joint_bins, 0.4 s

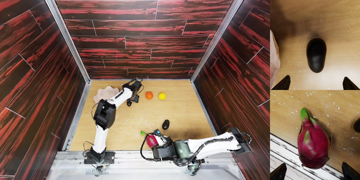R joints 95 65 44 -56 28 64, 57 -91 119, 44 23 -87, 48 -88 1, 90. L joints -32 120 101 -55 -16 -18, 423 100 102, 36 12 -93, -16 -97 -18, 81. Camera -112 64 897, 63 0 -78, -1 -100 0

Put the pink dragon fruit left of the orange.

113 147 101 179 125 115 255 133 142 116 153 130 132 227
